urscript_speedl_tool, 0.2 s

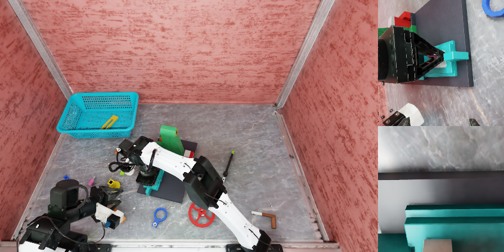R -146 835 383, 4 100 -1, 24 0 97, 18. L -244 750 286, 65 55 52, -21 80 -57, 45. Camera 882, 1 78 63, 100 -1 0

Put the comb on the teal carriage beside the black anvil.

speedl(in_tool([-0.002, -0.003, -0.003, 0.00, 0.00, 0.00]), a=5) # right
rq_move(218) # right
speedl(in_tool([0.000, 0.000, 0.000, 0.00, 0.00, 0.00]), a=5) # left
rq_move(136) # left
